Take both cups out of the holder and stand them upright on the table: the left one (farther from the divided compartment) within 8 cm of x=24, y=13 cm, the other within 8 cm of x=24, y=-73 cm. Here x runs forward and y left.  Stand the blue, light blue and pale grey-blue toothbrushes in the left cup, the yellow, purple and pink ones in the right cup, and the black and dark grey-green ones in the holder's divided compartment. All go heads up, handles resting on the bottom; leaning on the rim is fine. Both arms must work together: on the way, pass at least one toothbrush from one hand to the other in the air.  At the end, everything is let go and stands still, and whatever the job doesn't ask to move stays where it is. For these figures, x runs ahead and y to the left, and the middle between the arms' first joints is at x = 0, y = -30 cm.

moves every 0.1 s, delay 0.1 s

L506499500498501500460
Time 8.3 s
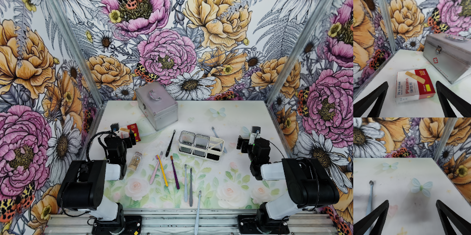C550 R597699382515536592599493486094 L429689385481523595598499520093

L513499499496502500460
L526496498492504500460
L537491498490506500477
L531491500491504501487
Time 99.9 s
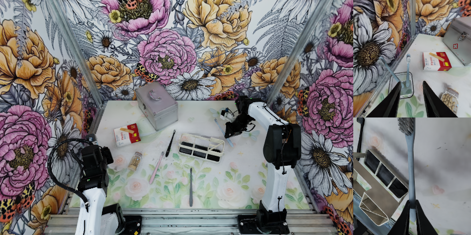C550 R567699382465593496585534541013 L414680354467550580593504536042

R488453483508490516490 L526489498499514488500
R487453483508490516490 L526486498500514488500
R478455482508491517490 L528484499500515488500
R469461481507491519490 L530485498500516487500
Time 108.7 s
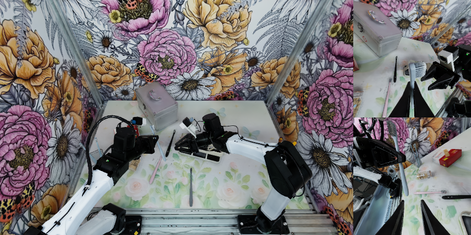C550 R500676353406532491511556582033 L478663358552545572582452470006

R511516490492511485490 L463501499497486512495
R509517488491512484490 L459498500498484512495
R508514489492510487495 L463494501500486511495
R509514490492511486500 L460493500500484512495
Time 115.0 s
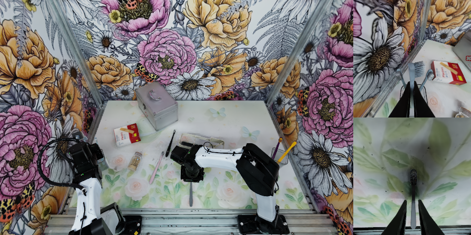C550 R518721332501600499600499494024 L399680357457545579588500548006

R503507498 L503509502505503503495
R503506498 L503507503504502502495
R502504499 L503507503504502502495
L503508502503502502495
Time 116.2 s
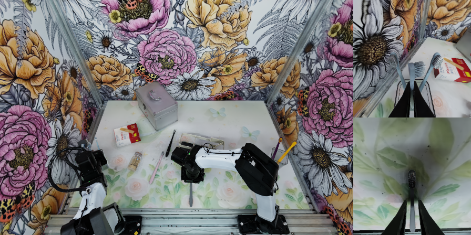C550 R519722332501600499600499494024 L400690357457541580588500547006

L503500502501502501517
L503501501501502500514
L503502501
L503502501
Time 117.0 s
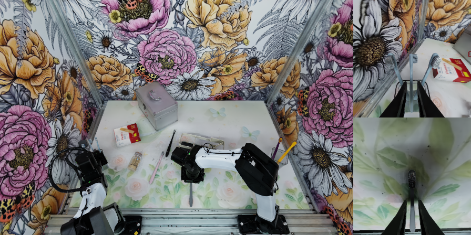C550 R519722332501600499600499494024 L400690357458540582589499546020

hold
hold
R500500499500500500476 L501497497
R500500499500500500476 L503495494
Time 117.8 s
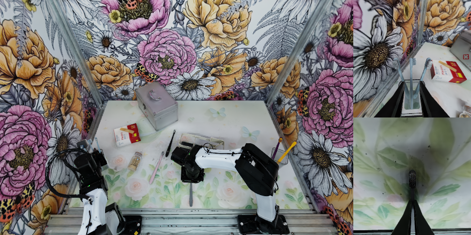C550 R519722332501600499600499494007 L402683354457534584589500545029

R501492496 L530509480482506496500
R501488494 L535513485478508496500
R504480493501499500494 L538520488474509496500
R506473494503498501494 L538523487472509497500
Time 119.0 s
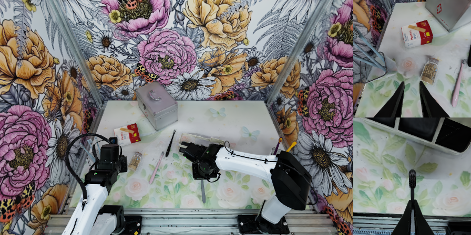C550 R531706333498599514600502504007 L434692347485575564599510512029

R522463528518490504494 L521506491484503501500
R521464530519490504494 L521506491484504501500
R518463533520490505494 L522506490484504501500
R516463533520490505494 L521504491485504501500
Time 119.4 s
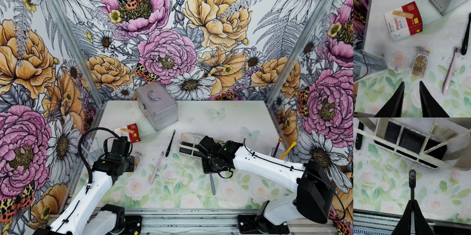C550 R540697339494596527599503512007 L442695345490585551599511502029

R515461535521490505494 L523504491484505501500
R514460537521489505494 L524505490483505500500
R513461536521489506494 L524506490483506500500
R511459538521489506494 L525506489483506500500
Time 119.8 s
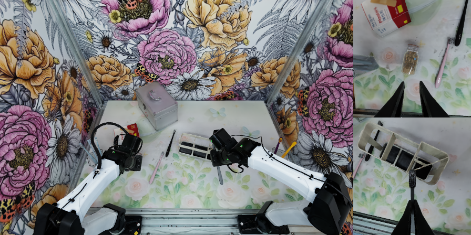C550 R547688348489591540598504519007 L450698345493592539599510492029

R508457537521488507494 L526506488482507500500
R504457536521488507494 L525505488483506500500
R502453538522487507494 L525506488482506500500
R499451537523486508494 L523505487483506500500
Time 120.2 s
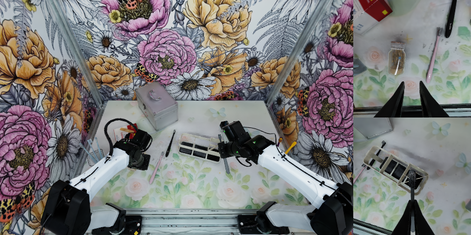C550 R554682356484585551597502526007 L459701344497597525598508483029

R498450536522487508494 L522505487484506500500
R494451531521489508494 L516503487486505500500
R492452528520490508494 L513501487488504501500
R492454526519491507494 L510500488489504502500
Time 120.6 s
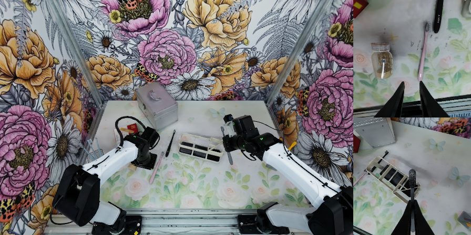C550 R557677364478579557594501534007 L466703344500599514597503476029

R494455524518492507494 L509500488490504502500
R494456523517493507494 L507500488490503502500
R493459521516494507494 L505500488491503502500
R493461520515494506494 L505499489491503503500
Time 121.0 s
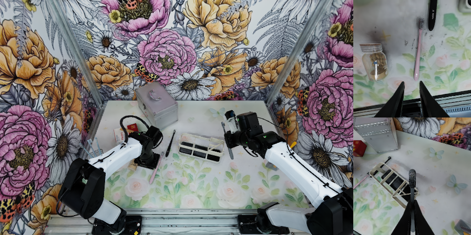C550 R558673367474575561592501538007 L469704344501600508596501473029

R494462519515495506494 L505499489492503503500
R495462519515495506494 L505499490492503503500
R495464519514496506494 L503499489493503503500
R494466517513496506494 L501498489493502503500
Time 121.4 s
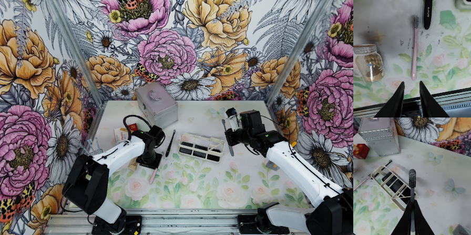C550 R558671369472572563591500541007 L471705343502600504596499471029

R493467515512497505494 L500497489494502503500
R493469513511497505494 L499497490495502503500
R493470513511497505494 L498497491495502503500
R493471512511497505494 L498497490495501503500
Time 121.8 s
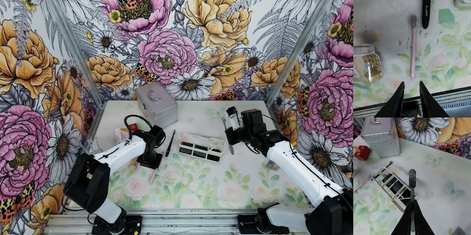C550 R558670370470571564591500542007 L472705343502600503596499471029

R493472512511498505494 L498497490495501503500
R495474511510498504494 L498498491496501503500
R497481508507499503494 L498499493497500503500
R498488504504499502494 L498500495498500502500
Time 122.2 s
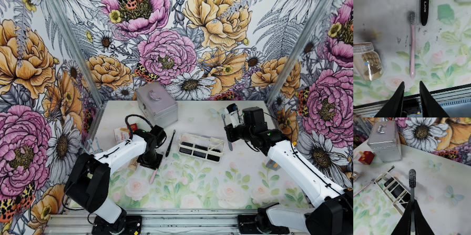C550 R557665373467566568590500543007 L472704342501600500595499469029

R499495501 L498500498
hold
hold
hold
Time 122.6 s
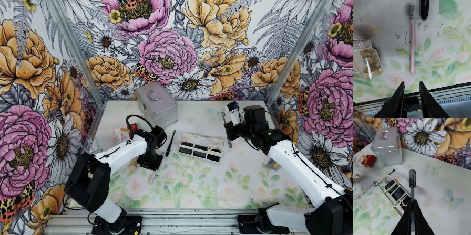C550 R556662374466563570590500544007 L471704340500600499595500469030

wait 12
R499501500501501500494 L500505500
R498500500503501501494 L500510500
R494498502508501504494 L500524500
R491498505513501506494 L499538497498501501500
R486496508518501509494 L499545496498501501500
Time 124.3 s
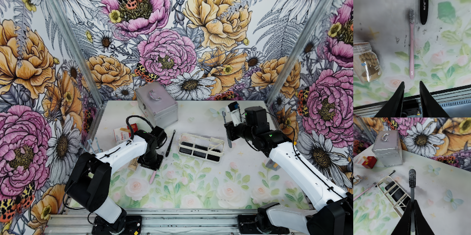C550 R556662373465560572590500544007 L472707341501600500595499469030

R481491511522501511494 L500544499
R480485514525501512494 L502534502
R480479515527502514494 L503527503
R483477514527502513494 L502517502
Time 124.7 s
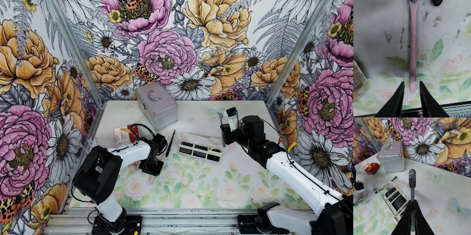C550 R552664374460545580589500545007 L471719340499600498595500469030

R485476512525502513494 L501511500
R489482510520502511494 L500507497
R492490508515502509494 L498506495
R495503505510502506494 L497506493498501501500
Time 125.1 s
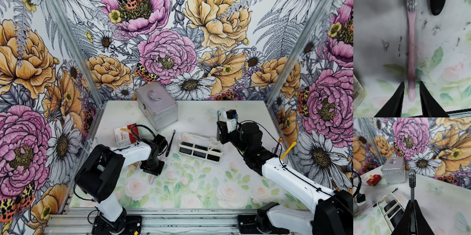C550 R548661377457524587590499544007 L472721342501600501595499469030

R497511502506502504494 L497506492497501502500
R498518500504501503494 L497505493497501502500
R498521499502501502494 L499503496
R499528497 L499501497
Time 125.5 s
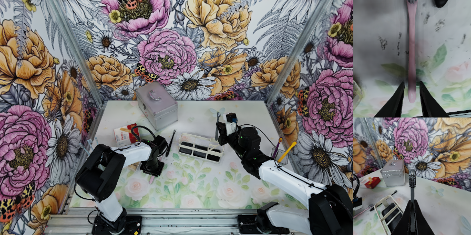C550 R548664377457518589590499544007 L472722341500600500595500469030

R499532497 L499501497
R500535496502501502494 L499501497
R499531497503501503494 L499501497
R499521497504501503494 L499501497
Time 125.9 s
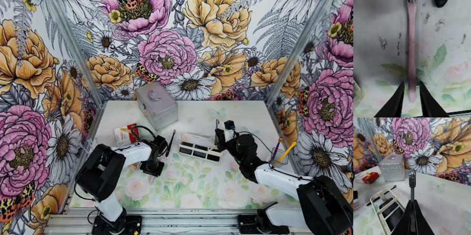C550 R548676376457521588590499544007 L472722341500600500595500469030

R499512498505501504494 L499501497
R499508498505501504494 L499501497
R499509498503501503494 L499501497
R499510497502501502494 L499501497
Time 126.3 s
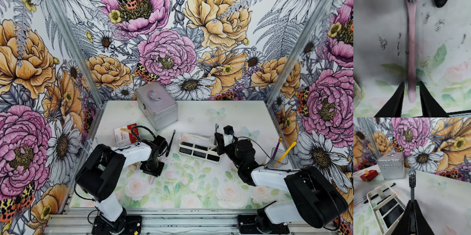C550 R549682375457519588590499544007 L472722341500600500595500469030

R499508497 L499501497
R499509497 L499501497
R499511497 L499501497
R500513496 L499501497
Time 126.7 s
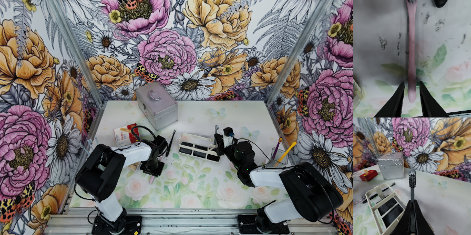C550 R549684375457517589590499543007 L472722341500600500595500469030

R500513496 L499501497
R500510496 L499501497
R499506497 L499501497
R499504497500501502516 L499501497
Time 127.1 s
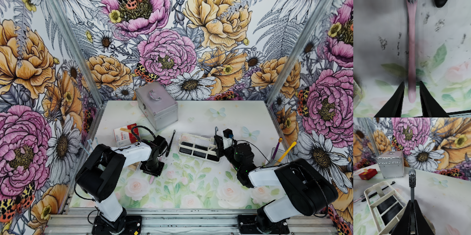C550 R549686375457517589590499544007 L472722341500600500595500469030

R499505497500501501516 L499501497
R500507497499501501512 L499501497
R499508497 L499501497
R500507497 L499501497
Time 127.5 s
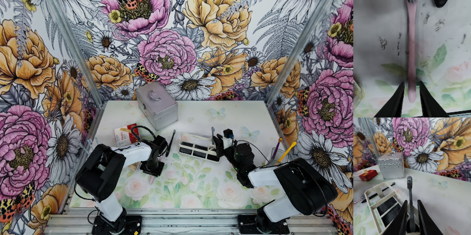C550 R549686375457516589590499543021 L472722341500600500595500469030

R500503498 L499501497
L499501497
L499501497
L499501497
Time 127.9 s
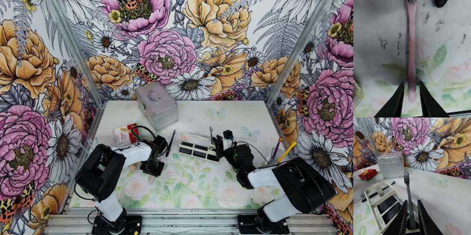C550 R549687374458516589590500543021 L472722341500600500595500469030

L499501497
L499501497
L499501497
L499501497
L499501497
L499502497499501500470
L499502497499501500470
L499502498499500500487
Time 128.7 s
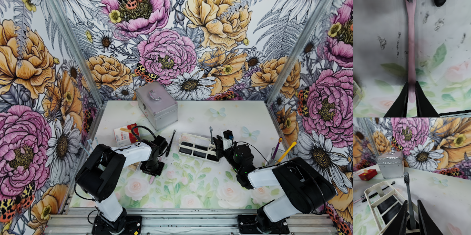C550 R549687374458516589591500543021 L472722341500600500595500469013

L499502498499500500487
L499501498499500500487
L499501498
L499498498
L499494498
L502486496500501499490
L505478494500502497490
L514471491502505491490
L524466491505506485490
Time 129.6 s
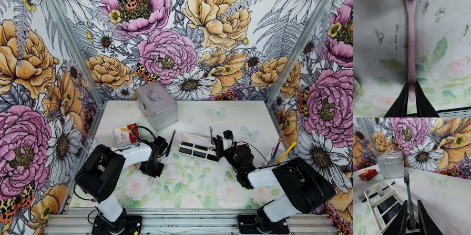C550 R549687374458516589591500543021 L472721339499600497594500467013

L535467490508509479490
L540472485508510476490
L544476485508511474490
L548475489509511472490
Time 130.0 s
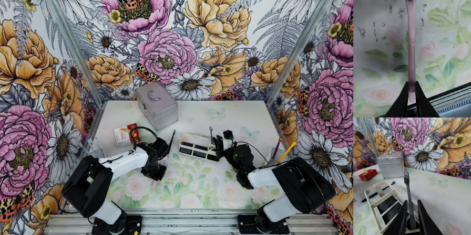C550 R549687374458516589591500543021 L479714332514599499590487458013

R502499496 L552472495511511470490
R503497493 L554469499512511469490
R507491484500499500522 L556467502512511469490
R510486477500499501522 L557465503511511468490
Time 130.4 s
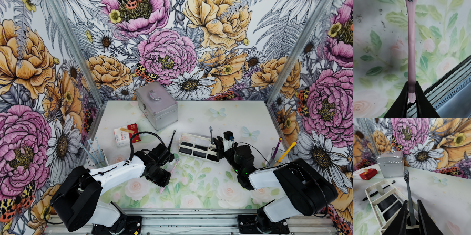C550 R549687373458517589591500542027 L490711326534594500580471448013

R511484470496499502511 L558464506511512467490
R510486467491499503500 L558462509511512467490
R505491465483497506500 L559460513512512466490
R502500464475496507500 L560459516512512466490
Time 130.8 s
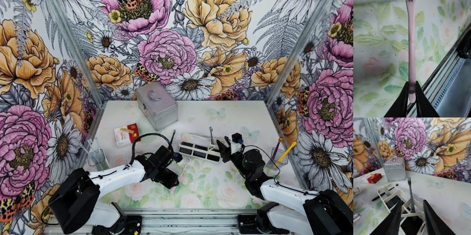C550 R553675363457511590590503543043 L503707325555583499565456438013

R499506464469495508500 L559460517512513466490
R497504464466495509500 L558459519512514466490
R497503462466495510500 L557456521513514465490
R497503460465495510500 L557452524514515464490
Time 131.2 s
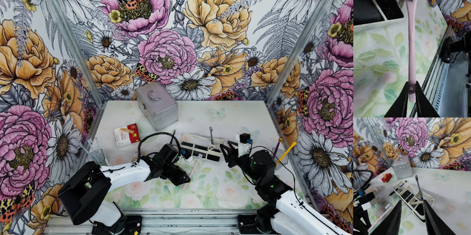C550 R553669353451523584587521545043 L516704327572569496548446431013

R496504465468495510500 L557447528516515463490
R496507476476496507500 L545447525515511469490
R495505479479497507500 L543444525516511468490
R489508490483497505500 L541445524515511468490
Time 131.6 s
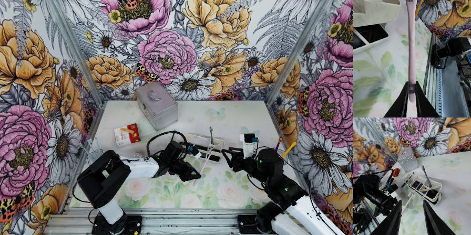C550 R552667344445537575582540540043 L528702331585552489527440425013

R485503499488498505500 L542448526514511469490
R486500505493498504500 L532452522513509474490
R487499510497499503500 L521454517512506479490
R487493513502500504500 L513457513511504483490
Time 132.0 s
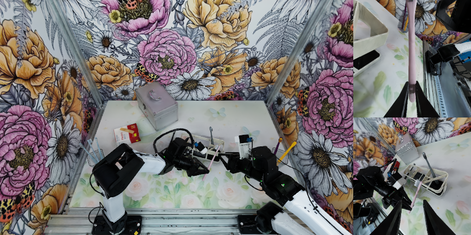C550 R549673342443547567581547535043 L537698335591537484511440421013

R486490515504500504500 L509462512509503486490
R487490515504500504500 L507467511508502488490
R490490514504501504500 L506469512507501489490
R492490513505501503500 L506470512507501490490
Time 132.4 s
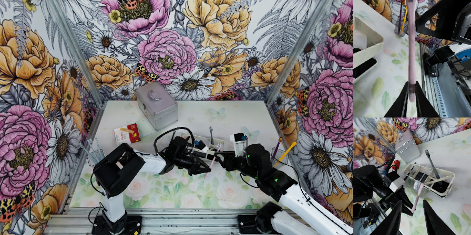C550 R545675345442549565580549535043 L539695336593532483505442419013

R492491512505501503500 L505474510507501491490
R493491512505501503500 L504481506505501494490
R494494512504501502500 L502488502503500496490
R496495510503502502500 L501493500
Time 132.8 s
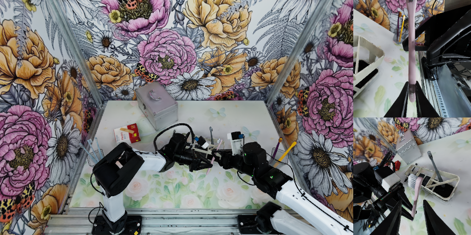C550 R543675347441547566579549536043 L540690338595527484501445417013

R497494508503502502500 L500496500
R498493506503502502500 L500497500
R499494505503501501500 L499499499
R500495505
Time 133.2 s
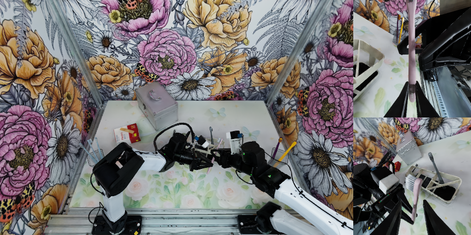C550 R542675348441546566579549536043 L540688339595525484500446416013

R500495505
R500496505502501501460
R500496504501501501460 L499502500
R501497503501501500479 L499503499
